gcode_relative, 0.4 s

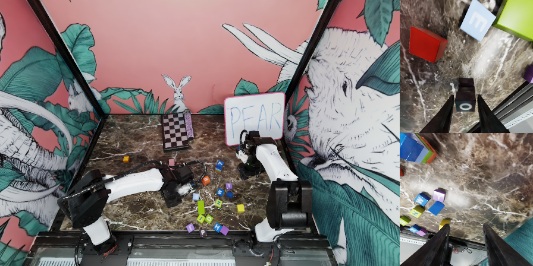R 269 -294 105, -1 0 -100, 40 -92 -1, 59. L 173 51 46, 0 1 -100, -92 -40 0, 41. Camera -111 -73 895, 62 1 -78, 1 -100 0

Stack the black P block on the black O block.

T1 G91 G1 X0.0 Y0.0 Z0.0 A0.0 B0.0 C0.0 S59.9
T2 G91 G1 X-15.6 Y-8.2 Z41.6 A0.9 B0.6 C11.5 S48.4
